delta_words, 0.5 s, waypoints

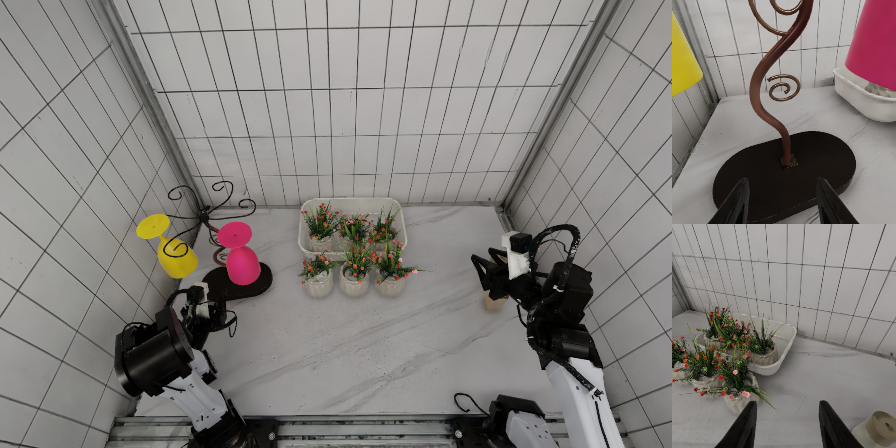R 325 612 431, -38 22 90, 92 1 38, 43. L -342 794 449, 12 11 99, 99 4 -13, 43. Camera 905, -1 75 66, 100 2 0

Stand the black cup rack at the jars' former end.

R right 0 open 1 L right 2 down 16 near 2 tipnear 4 tipright 3 open 1
